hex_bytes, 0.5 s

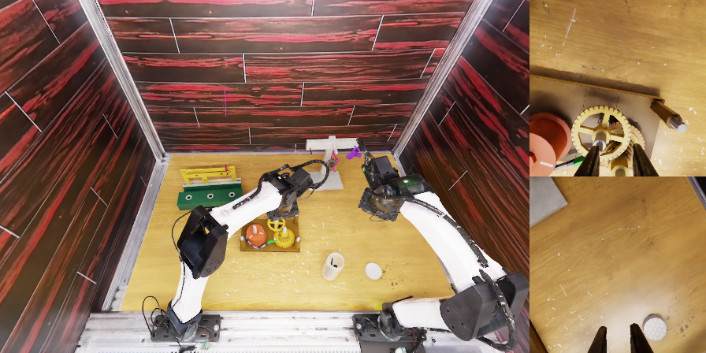R 339 671 415, 21 90 37, 88 0 -48, 20. L 50 760 452, 0 96 29, 99 -5 16, 23. Camera 885, -1 77 63, 100 1 0

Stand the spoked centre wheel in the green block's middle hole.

800800800800800800C8F8037FF7FB81280480DC04
